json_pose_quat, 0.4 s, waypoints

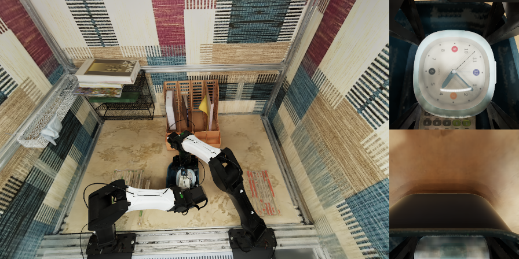R 314 -17 53, -13 2 -99, -3 -100 -1, 86. L 220 -13 47, 65 -1 -76, -3 -100 -1, 81. Camera -112 -59 915, 63 -1 -77, -3 -100 -1
{"right": {"position": [0.314, -0.017, 0.053], "rotation": [0.007, -0.998, 0.014, 0.065], "gripper": 0.086}, "left": {"position": [0.220, -0.013, 0.047], "rotation": [0.001, -0.938, 0.015, -0.347], "gripper": 0.081}}

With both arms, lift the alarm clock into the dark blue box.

{"right": {"position": [0.302, -0.015, 0.040], "rotation": [-0.004, -0.996, 0.010, 0.092], "gripper": 0.082}, "left": {"position": [0.220, -0.013, 0.041], "rotation": [0.000, -0.939, 0.015, -0.344], "gripper": 0.080}}
